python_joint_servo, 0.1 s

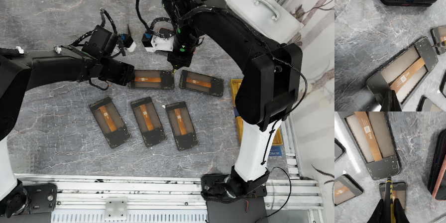R joints 23 121 105 -74 1 -49, 375 -142 94, -1 -2 -100, 95 -30 -1, 14. L joints -31 117 68 -8 25 -13, 365 0 22, 20 -61 -77, -51 -73 45, 0. Camera -8 10 707, 34 -17 -93, -6 -99 15
right.servo_j([0.398, 2.117, 1.834, -1.288, 0.013, -0.857])
right.gripper.move(0.014)
left.servo_j([-0.544, 2.035, 1.186, -0.136, 0.428, -0.223])
left.gripper.move(0.000)

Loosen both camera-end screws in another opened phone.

right.servo_j([0.392, 2.144, 1.872, -1.320, 0.009, -1.437])
right.gripper.move(0.000)
left.servo_j([-0.548, 2.050, 1.180, -0.164, 0.399, -0.230])
